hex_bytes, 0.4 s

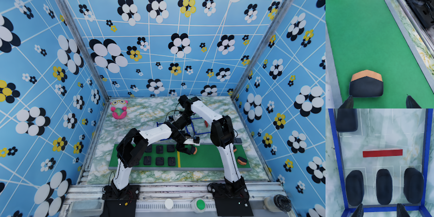R 129 824 526, -20 98 -2, -15 -1 99, 39. L 162 800 330, 64 71 -30, -36 -7 -93, 63. Camera 893, -1 77 63, 100 1 0

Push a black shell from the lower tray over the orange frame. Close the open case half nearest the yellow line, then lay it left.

8008738418017EB7BA97D83B7A786A8087FC7FF525
